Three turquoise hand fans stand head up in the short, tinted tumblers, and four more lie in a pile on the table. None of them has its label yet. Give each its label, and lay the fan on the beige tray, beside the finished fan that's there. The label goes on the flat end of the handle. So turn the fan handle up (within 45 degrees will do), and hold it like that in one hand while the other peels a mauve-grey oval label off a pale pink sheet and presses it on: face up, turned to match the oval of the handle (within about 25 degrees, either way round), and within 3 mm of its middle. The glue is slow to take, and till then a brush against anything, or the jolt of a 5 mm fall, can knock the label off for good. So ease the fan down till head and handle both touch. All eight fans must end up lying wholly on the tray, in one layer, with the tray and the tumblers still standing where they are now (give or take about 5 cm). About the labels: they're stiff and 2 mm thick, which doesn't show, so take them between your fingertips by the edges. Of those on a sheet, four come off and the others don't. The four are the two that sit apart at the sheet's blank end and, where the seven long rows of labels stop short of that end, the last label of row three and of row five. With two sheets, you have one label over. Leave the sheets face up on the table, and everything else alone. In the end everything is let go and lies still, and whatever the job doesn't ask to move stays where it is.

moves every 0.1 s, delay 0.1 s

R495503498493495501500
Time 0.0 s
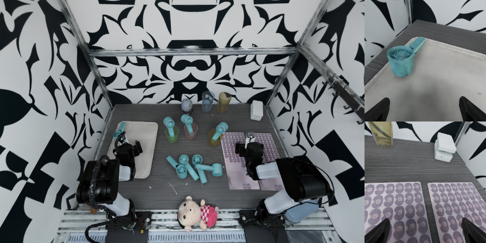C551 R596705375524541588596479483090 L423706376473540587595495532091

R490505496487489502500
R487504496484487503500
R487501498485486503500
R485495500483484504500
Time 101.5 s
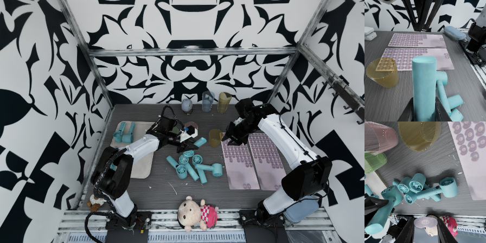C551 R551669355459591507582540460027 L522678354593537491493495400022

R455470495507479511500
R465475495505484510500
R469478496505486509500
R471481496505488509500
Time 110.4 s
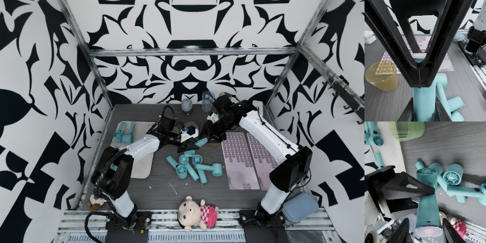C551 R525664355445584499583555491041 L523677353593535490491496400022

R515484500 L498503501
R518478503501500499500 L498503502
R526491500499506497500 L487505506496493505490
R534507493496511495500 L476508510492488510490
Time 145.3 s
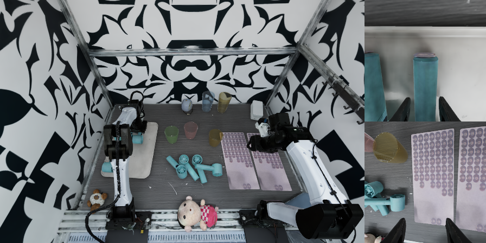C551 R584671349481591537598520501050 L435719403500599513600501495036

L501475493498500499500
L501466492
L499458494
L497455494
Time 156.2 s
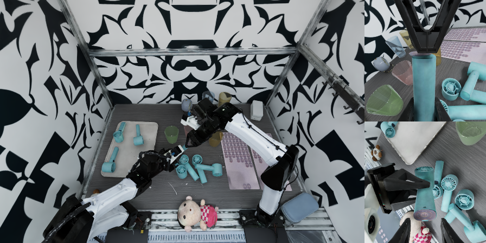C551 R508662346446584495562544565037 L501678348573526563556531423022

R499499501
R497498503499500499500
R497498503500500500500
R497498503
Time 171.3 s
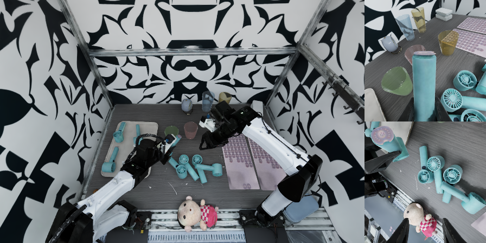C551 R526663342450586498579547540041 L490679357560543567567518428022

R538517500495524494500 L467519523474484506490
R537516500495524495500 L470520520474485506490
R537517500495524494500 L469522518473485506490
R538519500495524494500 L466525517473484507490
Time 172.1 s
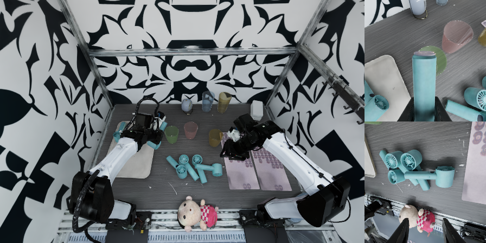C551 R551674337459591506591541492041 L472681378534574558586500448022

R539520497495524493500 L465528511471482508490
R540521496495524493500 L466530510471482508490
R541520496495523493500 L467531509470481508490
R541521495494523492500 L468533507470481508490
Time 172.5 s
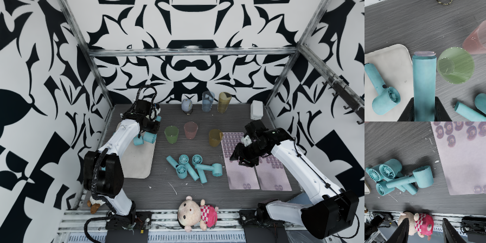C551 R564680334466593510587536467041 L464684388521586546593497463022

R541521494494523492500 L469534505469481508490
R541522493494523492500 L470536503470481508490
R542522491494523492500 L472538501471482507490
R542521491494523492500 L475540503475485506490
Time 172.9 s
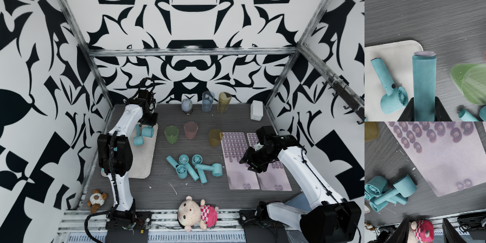C551 R576686331472595511578529444041 L458689399511594532598495480022

R541521492494523492500 L478541506479487505490
R529515495495516493500 L483534498483490505490
R530516495495516493500 L487526488485493504490
R534516494495517492500 L490518480487496503490
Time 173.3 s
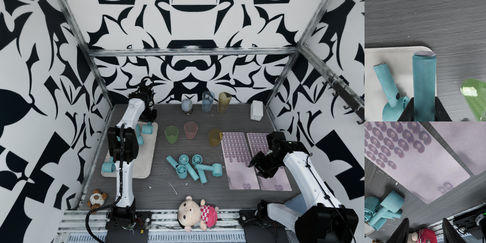C551 R587691328479597512564523427041 L454696406506597523599496491022

R542521491494522492500 L492514481489497503490
R544521489494523491500 L492514483490497503490
R544521489494523491500 L492514484490497503490
R544520489494523491500 L493514486491498502490
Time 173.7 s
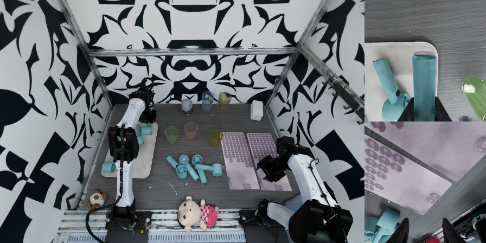C551 R598696325486598510546516413041 L453697405504598519600497492022

R544520489493523491500 L495512490493499502490
R544521488493523491500 L497508494496499501490
R543523488492522492500 L499503497
R543523487492522492500
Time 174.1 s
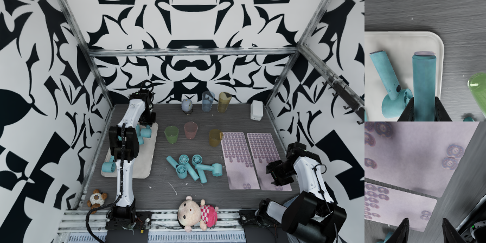C551 R611701322494599509522510403041 L451700402502599513600498494022

R539524489493519493500
R534524491494516493500
R524518494496510494500
R518519496496507495500
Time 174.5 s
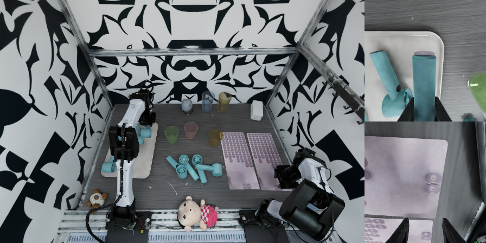C551 R621708319499600505503505400041 L451700402502599513600498494022

R514519497497505496500
R511518496496504497500
R508517496496503498500
R507516497496502498500
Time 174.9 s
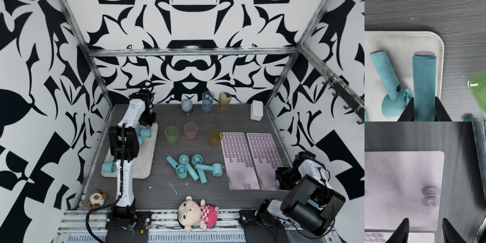C551 R623712319501600505498505400041 L451700402502599513600498494022

R505516496496501498500
R505514495496501498500
R504512494496501498500
R503512493495501499500
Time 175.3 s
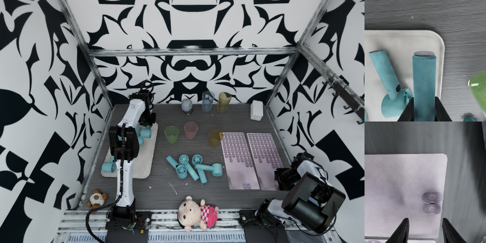C551 R624715319501600506498506400041 L451700401502599512600498494022

R501513491494501500500
R501512491494501500500
R501510492494501500500
R502507493495501499500
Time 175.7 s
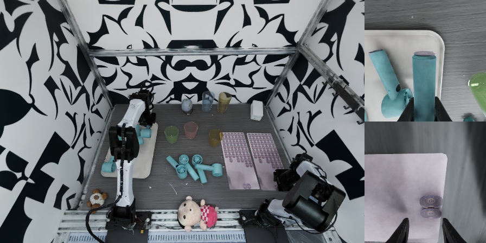C551 R623718318500600505498505400041 L451700401502599512600498494022

R503506493495501499500
R502506493495501499500
R502505493495501499500
R502505494496501499500
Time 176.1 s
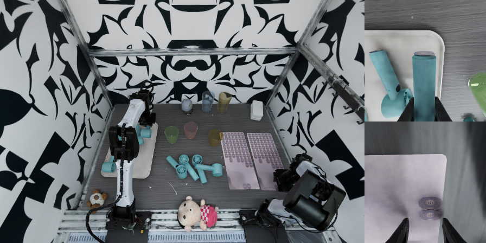C551 R624718318500600504497504400041 L451700401502599512600498494022

R502503496497500499500
R501501498
hold
hold
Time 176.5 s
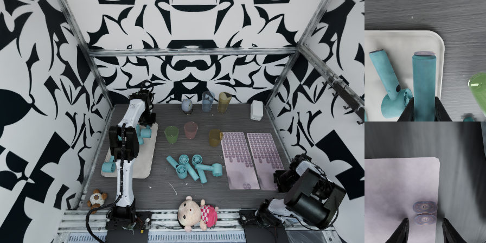C551 R624719317501600500497500400041 L451700402502599513600498494022

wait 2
L486496499
L472493497499500501490
L460491498499499501490
L454489500500498501490
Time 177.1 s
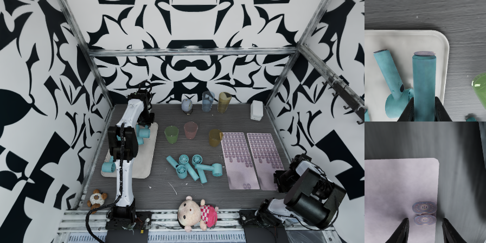C551 R624719317501600500497500400041 L447701402502599512600499496022

L455488502501498501490
L460489503
L474493502
L478499502500502500490
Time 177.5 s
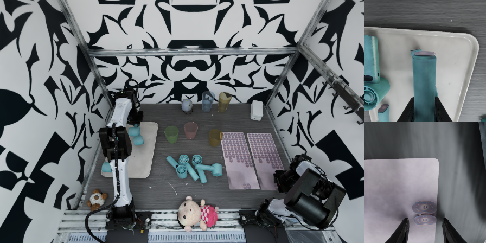C551 R624719317501600500497500400041 L432697402500599514600500501022

L481504502500501500490
L480506503
L483506503
L486508503
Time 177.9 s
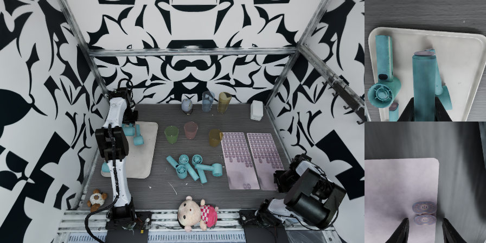C551 R624719317501600500497500400041 L425696402499599514600500501022

L490509504499501499490
L491510504
L491512504499500499490
L490513504
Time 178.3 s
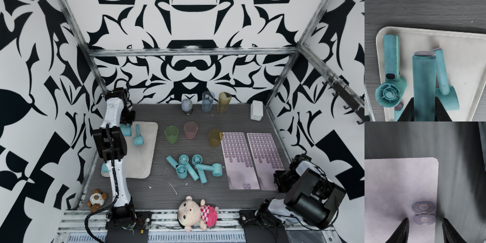C551 R624719317501600500497500400041 L422696402499599515600501502022

L490514504
L491515504499500499490
L494515504
L497514503
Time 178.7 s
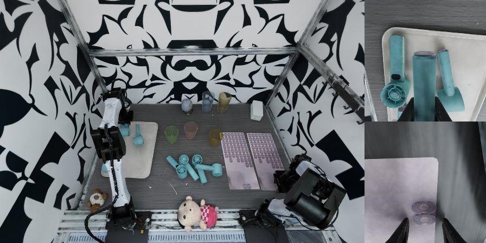C551 R624719316501600500497500400041 L419696402499599516600501503022

L499515502
L500515502497501499490
L500515501497501499490
L500515501497501499490
L500512501
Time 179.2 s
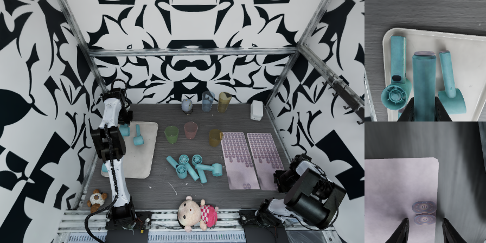C551 R624719317501600500497500400041 L419698402499599515600501503022

L500506501
hold
L499498501
L499498501
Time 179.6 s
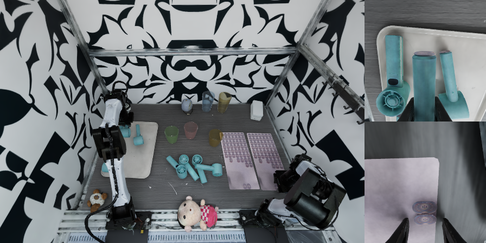C551 R624719317501600500497500400041 L419700402499599513600500503022

L499498501
L499498501
L500498501
L500498501
L500498501
L500498501
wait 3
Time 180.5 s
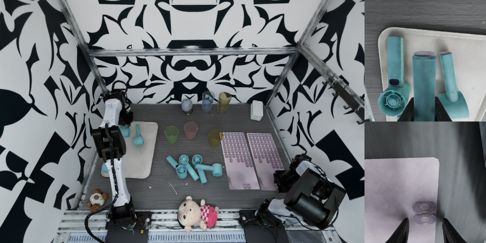C551 R624719317501600500497500400041 L419700403499599514600500503022

hold
L499509505503500501490
L498518511506500503490
L499527508505501503490
L500525505504501503490
L501517505505501502490
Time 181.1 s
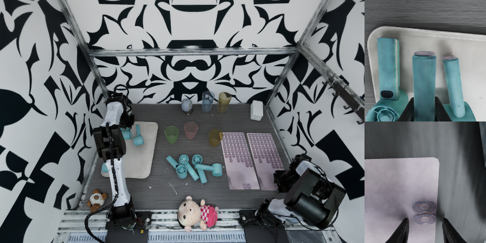C551 R624719317501600500497500400041 L419709403499599513600500503022

L501513505505501502490
L502510503504501502490
L502507502503501502490
L502505501
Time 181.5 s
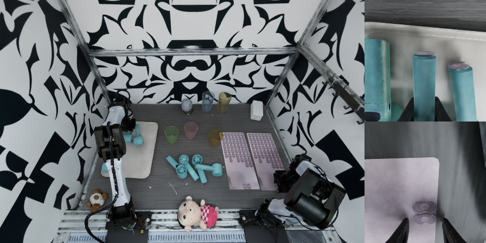C551 R624719317501600500497500400041 L418716403499599514600500503022

L502504500
L502504499501501501490
L503506498
L503509498499501501490
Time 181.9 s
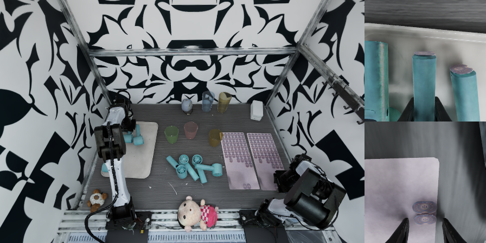C551 R624719317501600500497500400041 L418718404499599516600501503022

L503511498
L502511497
L502511497
L502511497
L503511497
L503511497
L502511497
L501509497498500501507
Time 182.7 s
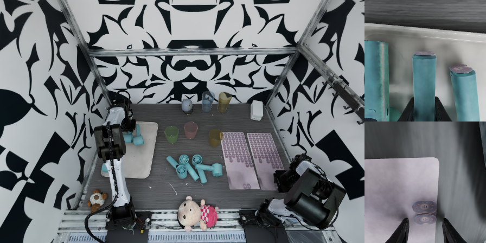C551 R624719317501600500497500400041 L418717404499599517600501503022

L501507496
L501505496498500501514
L501504496498500501506
L501503496498500500510
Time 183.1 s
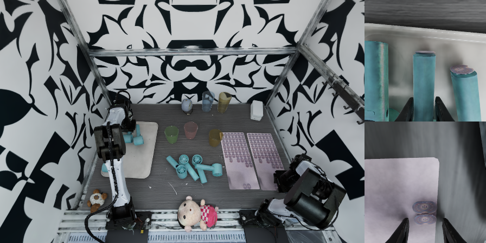C551 R624719317501600500497500400041 L418718404499599517600501503029

L501501497498500500505
L502493493497500500500
L503484489496500500500
L504473486495500500500
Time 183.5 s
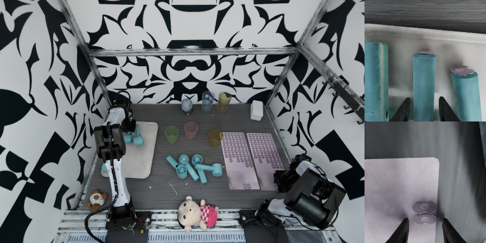C551 R624719317501600500497500400041 L418718404499599517600501503036

L505460486496501500500
L508451487497503501500
L512447485498505501500
L520448482498508502500
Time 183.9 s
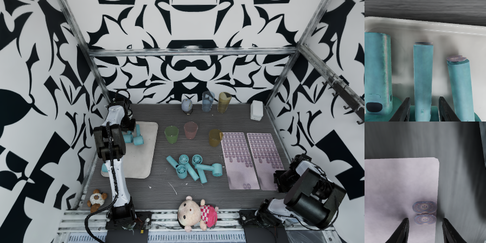C551 R624719317501600500497500400041 L419713402499599513600501502036

L526451479498510503500
L532460477498513504500
L535468476498515504500
L537476471496516504500
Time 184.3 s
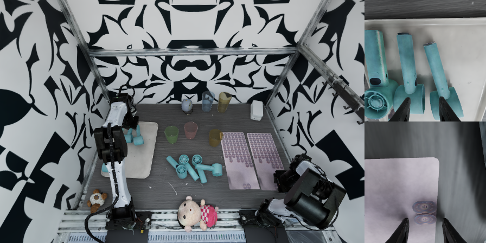C551 R624719317501600500497500400041 L427703398499599512600503491036

L536481469495515504500
L535482468495515504500
L534481468495515504500
L533480468496515503500
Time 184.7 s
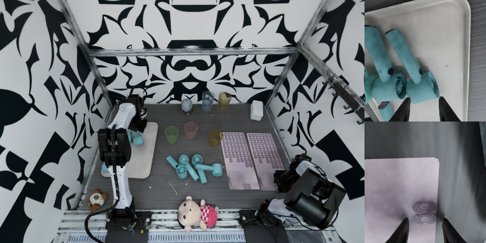C551 R624719317501600500497500400041 L440700391498600508597504475036

L533480468496515503500
L533481467496515503500
L533482467496515504500
L533483466496515504500
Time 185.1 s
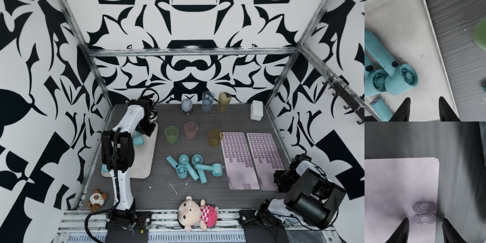C551 R624719317501600500497500400041 L452698383497600506591505459036

L532483466496515504500
L532483466496515504500
L531483467496515504500
L531485467496515504500
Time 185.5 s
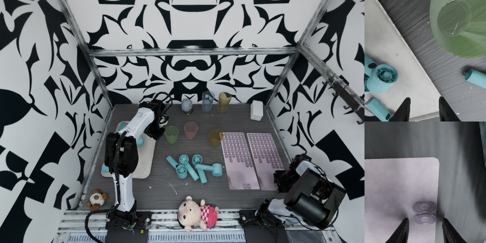C551 R624719317501600500497500400041 L465696376495600504583506444036

L530486467496515503500
L530487467496515503500
L530487468497515503500
L531487470497515503500
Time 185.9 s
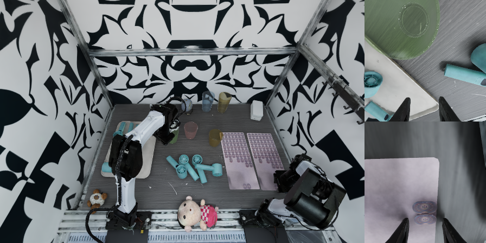C551 R624719317501600500497500400041 L478695368494600502572506431036

L531488471498515503500
L531488473498515503500
L532489476498515503500
L533490478498516503500
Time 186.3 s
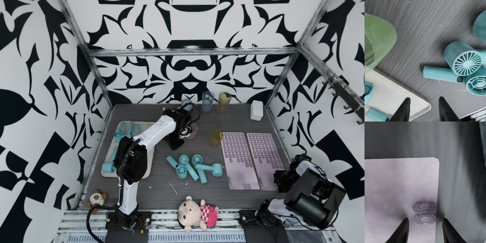C551 R624719317501600500497500400041 L490695360493600502559506419036

L533493480498516504500
L532499479497516505500
L532501479497516505500
L532501479498516505500
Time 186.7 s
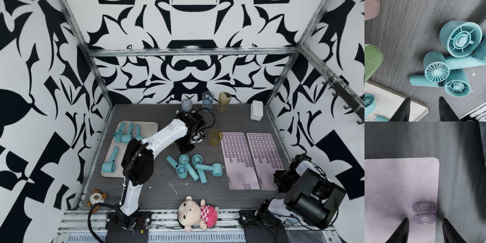C551 R624719317501600500497500400041 L503694355493600504544506410036

L532500480498516504500
L532500480498516504500
L532501480498516504500
L531503480499517504500
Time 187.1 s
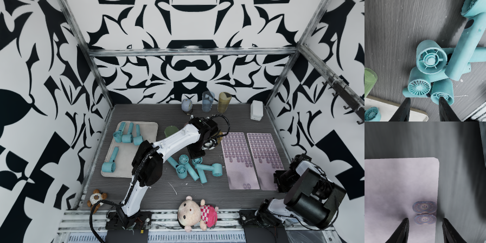C551 R624719317501600500497500400041 L517695350493600505528506404036

L531505480499517505500
L528505481499516505500
L524505484500514504500
L517504485499512504500
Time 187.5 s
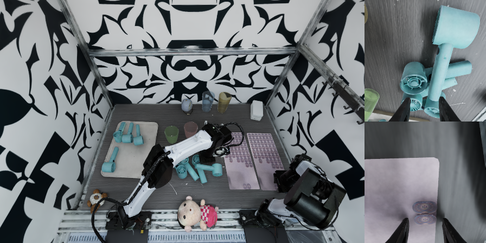C551 R624719317501600500497500400041 L529698344494600507511507401036

L506501490499508504500
L506499493500506504500
L504500493500505504500
L506501492500505503500
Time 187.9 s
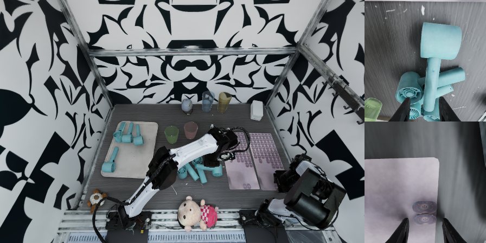C551 R624719317501600500497500400041 L534700342494600508502508400036

L505501490499505504500
L505501492499505503500
L504500493500504503500
L502501492499504503500
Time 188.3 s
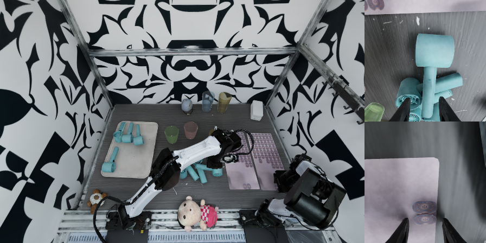C551 R624719317501600500497500400041 L538701340494600508498508400036

L504500493500504503500
L502500494500503503500
L499499495499502503500
L496498495499501503500
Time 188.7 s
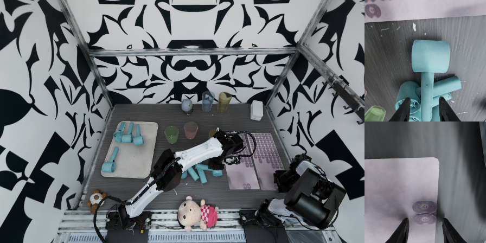C551 R624719317501600500497500400041 L540702339495599509495508400036

L496498496499501503500
L496498496499501503500
L496498496499501503500
L496498496499501503500
L496499497
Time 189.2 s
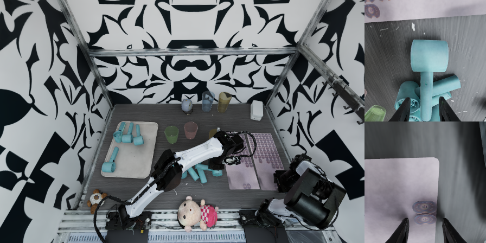C551 R624719317501600500497500400041 L539701339494599508494508400036

L497500498
L498500499
hold
hold
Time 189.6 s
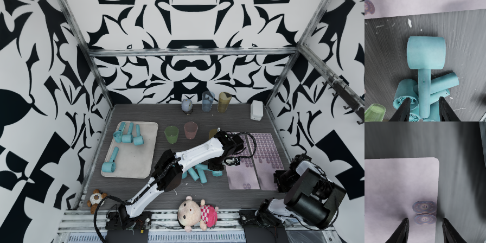C551 R624719317501600500497500400041 L538701338492599508494507400036

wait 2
L500509501499499501500
L498517502498499503500
L497524504498499504500
L497527505498499503500
L497524506
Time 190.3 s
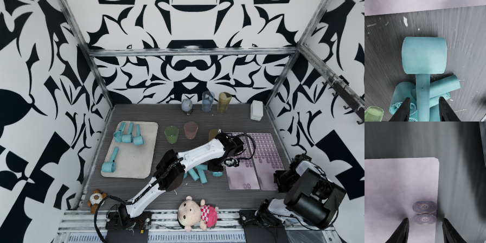C551 R624719317501600500497500400041 L538705338489599506493505400036

L497522505
L497519505499498500500
L497517505
L496514505
